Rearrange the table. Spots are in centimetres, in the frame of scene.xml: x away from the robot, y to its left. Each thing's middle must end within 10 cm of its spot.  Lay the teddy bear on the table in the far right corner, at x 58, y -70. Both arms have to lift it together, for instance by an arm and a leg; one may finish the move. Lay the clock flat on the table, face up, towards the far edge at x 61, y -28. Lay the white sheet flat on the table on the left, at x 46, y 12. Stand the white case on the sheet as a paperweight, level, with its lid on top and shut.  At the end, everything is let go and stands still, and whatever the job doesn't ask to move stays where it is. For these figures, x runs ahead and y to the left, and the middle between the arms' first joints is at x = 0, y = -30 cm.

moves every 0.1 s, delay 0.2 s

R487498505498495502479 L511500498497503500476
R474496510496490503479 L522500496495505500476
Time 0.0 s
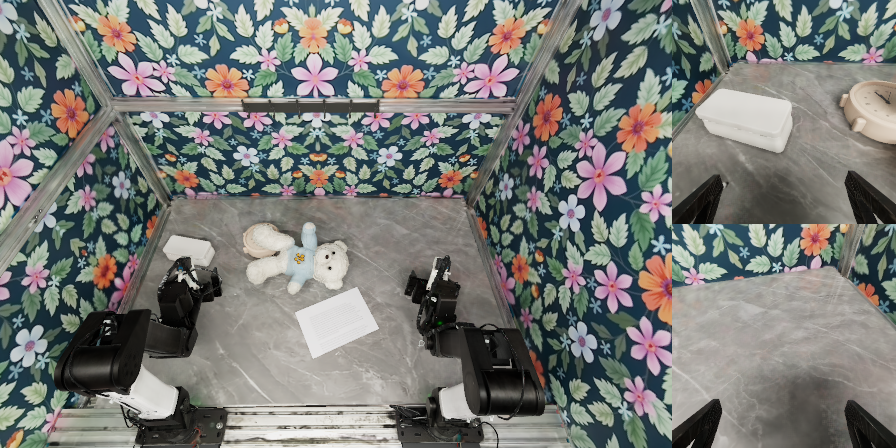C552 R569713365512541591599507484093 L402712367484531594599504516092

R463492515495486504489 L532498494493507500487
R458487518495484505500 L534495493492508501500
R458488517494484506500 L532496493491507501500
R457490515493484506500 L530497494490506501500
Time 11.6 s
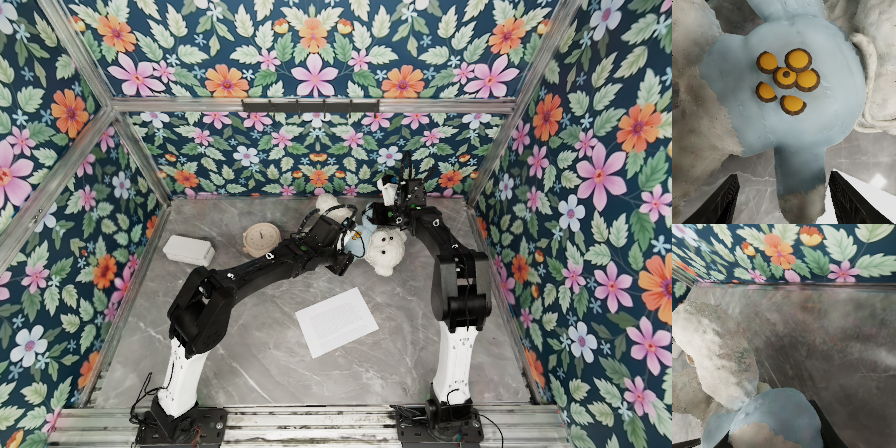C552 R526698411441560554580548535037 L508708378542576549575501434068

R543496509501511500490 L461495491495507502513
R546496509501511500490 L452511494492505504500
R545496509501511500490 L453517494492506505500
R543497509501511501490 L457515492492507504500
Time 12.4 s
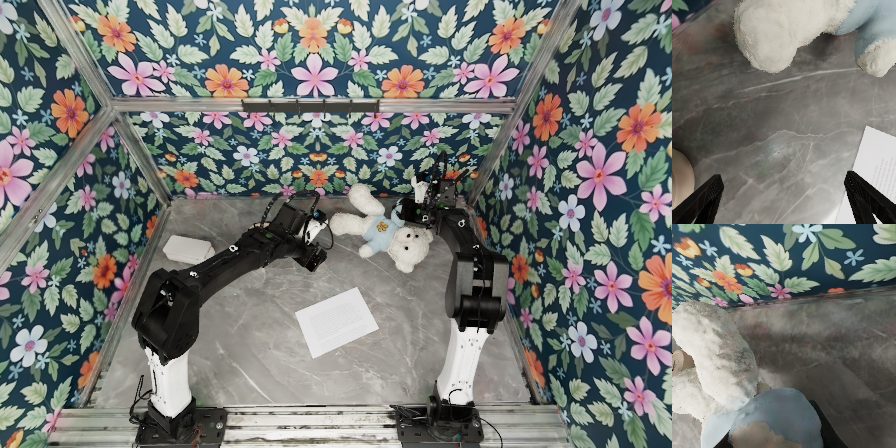C552 R549698416452560564586548519037 L486703379539579547575502434091

R544504512501511500490 L462512494494507501500
R544505514501511500490 L462513493493507501500
R545508516501511500490 L463512493493507501500
R545513517500511501490 L464512493494508501500
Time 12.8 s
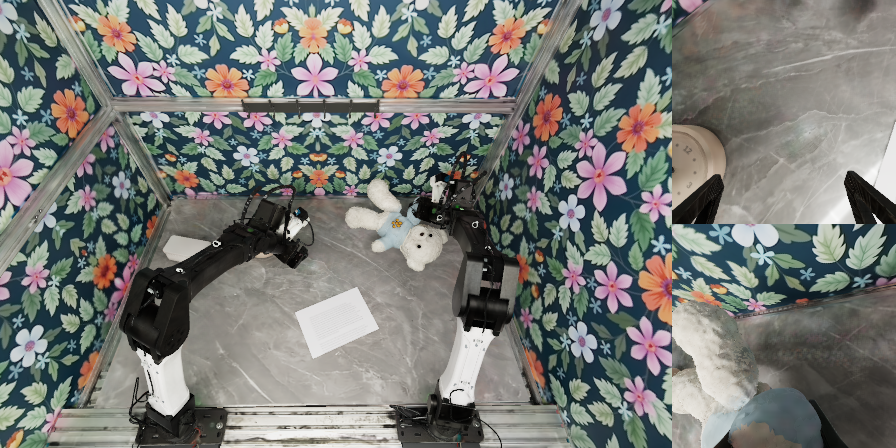C552 R564697418461559570588547509037 L471705383535582545575504434091

R545518515499512501490 L465513493493508501500
R546520514498512501490 L465515492493508501500
R545521514499511501490 L465516493493507500500
R545520515500509501490 L466518494493507500500
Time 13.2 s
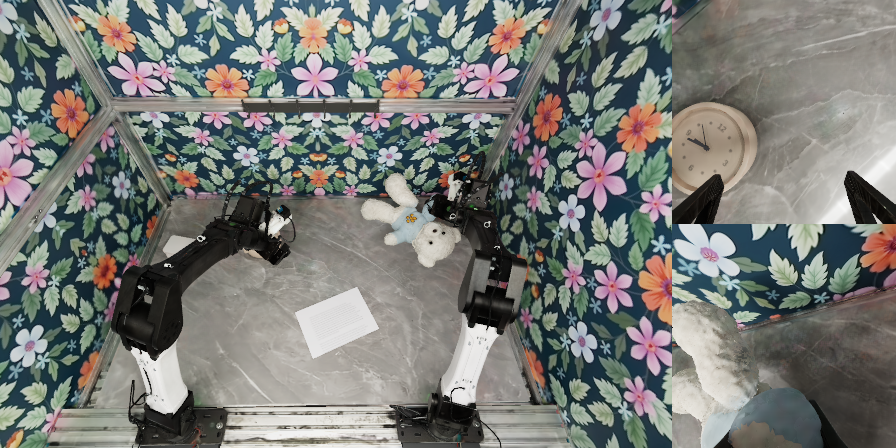C552 R578698421469559575588547500037 L457707386532584544576506435091

R543524514500506501490 L467520495492507500500
R541527513499504500490 L467522495491507500500
R527523510 L481521493491507498500
R517522508 L484519493492507498500
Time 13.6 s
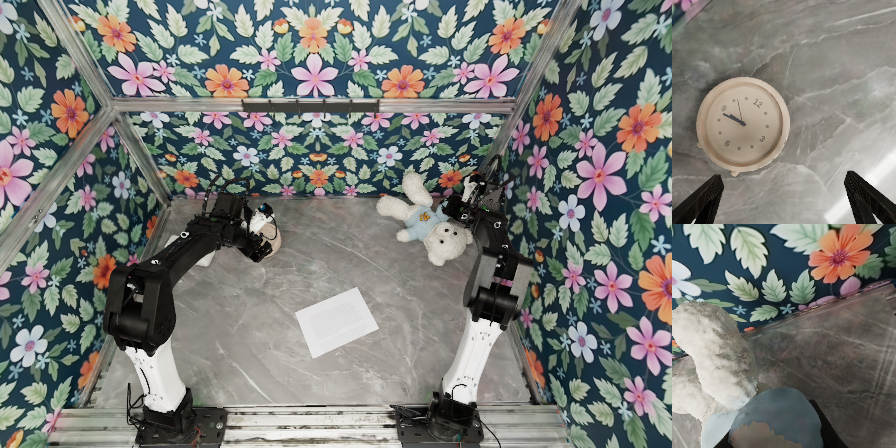C552 R591701424476559577588547491037 L443708388528585543576508435091

R509521506 L487517493493507497500
R508521506 L487515495493507497500
R506520505499497501490 L491514494493506496500
R506519504 L493514493493506496500
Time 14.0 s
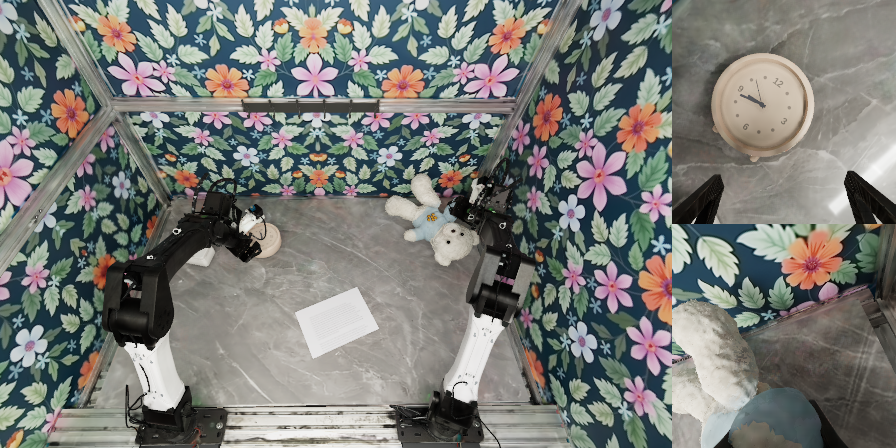C552 R597705426478559578588547489037 L435711389526587541575508434091

R504516504 L496514492493506496500
R503515503 L497514492494506496500
R502515504 L496514492494505496500
R502517504 L497514492494505495500
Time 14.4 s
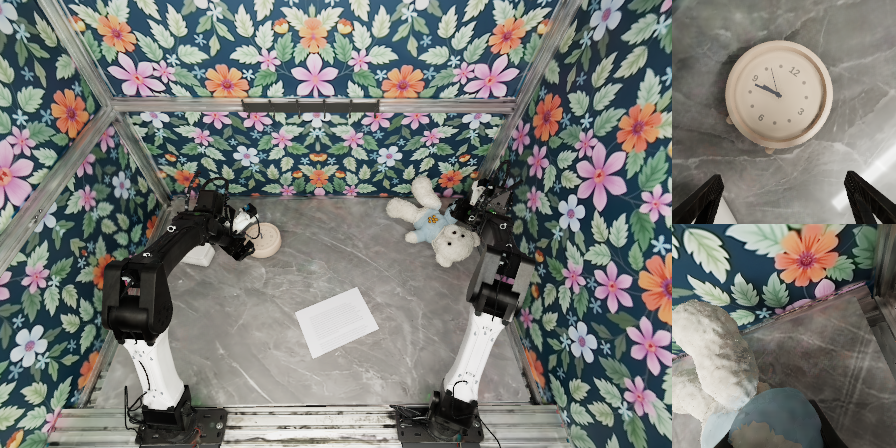C552 R599707426478560577588547489037 L430712391525588540575509434091

R503517504 L498514492493505495500
R503517504 L498514492493505495500
R503516503 L499513492493505495500
R503515503 L502512491494505495500
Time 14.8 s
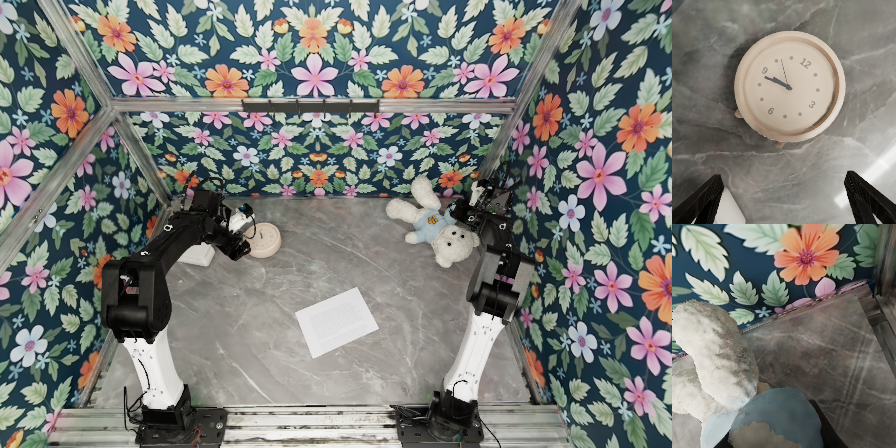C552 R599708426478560577588547489037 L428713391524588540575509434091

R503515503 L505512490494505494500
R502515503 L507512490494505494500
R502515502 L507512490494505494500
R502513502 L507512490494505494500
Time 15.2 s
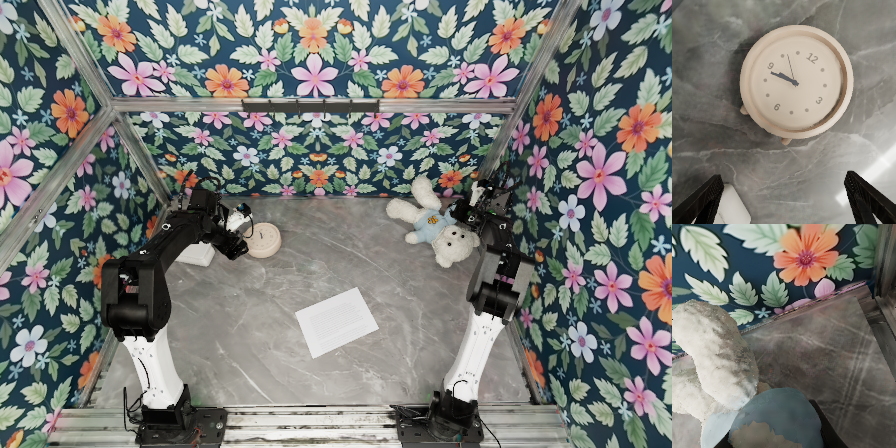C552 R599709426478559577588547490037 L426713392524589539574510434091

R501506502 L507512490494505494500
R501498502 L506510491495504495500
R499498501 L506506493496503496500
L504501496498502497500
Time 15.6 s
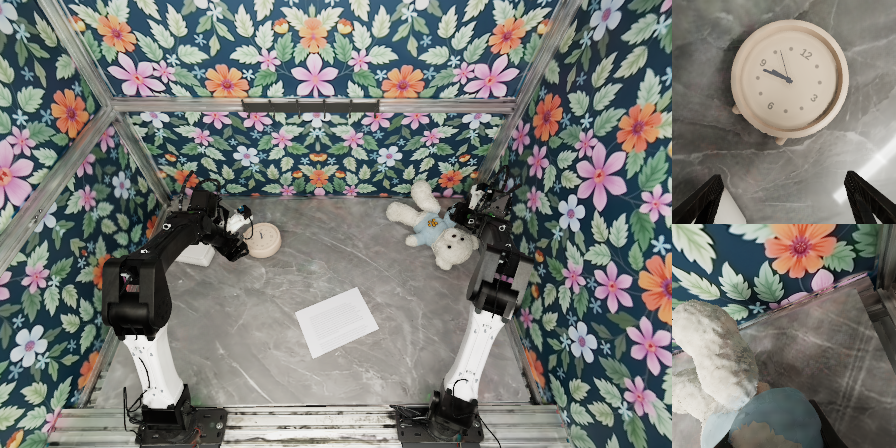C552 R600713427476560577587548490037 L426715390526589536573506432091

L503500498
hold
hold
hold
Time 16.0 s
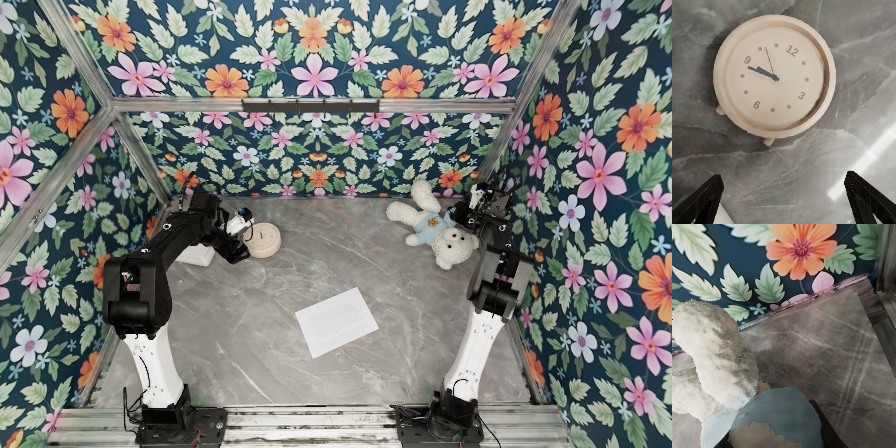C552 R600712427476559577587548490037 L427716389530589533571502430091

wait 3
R499500500500500501536 L500509506
R500500500500500501536 L501519511
R500500500500500500530 L502528512501500500500
R500502499 L503532512
